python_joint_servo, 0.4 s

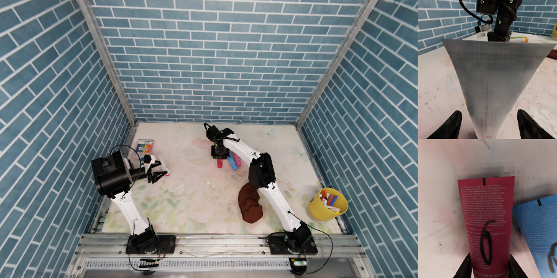R joints 35 155 145 -74 7 39, 450 -6 14, 16 -2 -99, -7 -100 1, 36. L joints 28 117 59 -44 79 100, 339 298 80, 43 -89 -19, -90 -44 4, 63. Camera -143 85 893, 64 -2 -77, 0 -100 3
right.servo_j([0.607, 2.709, 2.538, -1.283, 0.115, 0.678])
right.gripper.move(0.036)
left.servo_j([0.490, 2.044, 1.024, -0.770, 1.373, 1.752])
left.gripper.move(0.063)

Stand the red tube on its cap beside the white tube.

right.servo_j([0.618, 2.676, 2.539, -1.329, 0.115, 0.690])
right.gripper.move(0.026)
left.servo_j([0.600, 1.984, 1.160, -1.153, 1.160, 1.950])
